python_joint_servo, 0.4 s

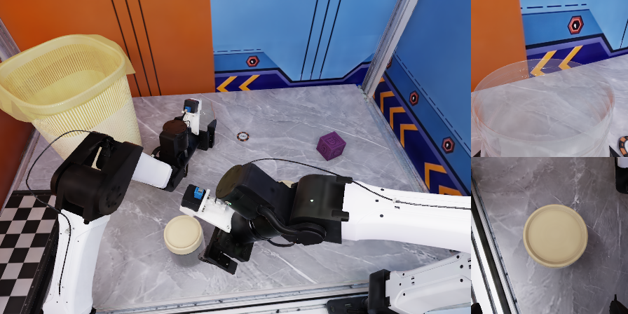R joints 67 75 59 -34 -1 -1, 141 25 175, 25 59 -77, 92 -39 0, 93. L joints -27 133 71 54 -3 0, 543 38 85, 91 -40 -14, -40 -92 -2, 73. Camera -108 13 714, 62 -7 -78, -11 -99 1
right.servo_j([1.166, 1.309, 1.028, -0.594, -0.016, -0.014])
right.gripper.move(0.093)
left.servo_j([-0.464, 2.321, 1.232, 0.943, -0.060, -0.001])
left.gripper.move(0.073)

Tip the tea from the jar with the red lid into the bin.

right.servo_j([1.166, 1.309, 1.026, -0.594, -0.016, -0.015])
left.servo_j([-0.451, 2.403, 1.235, 1.093, -0.003, -0.005])
left.gripper.move(0.033)
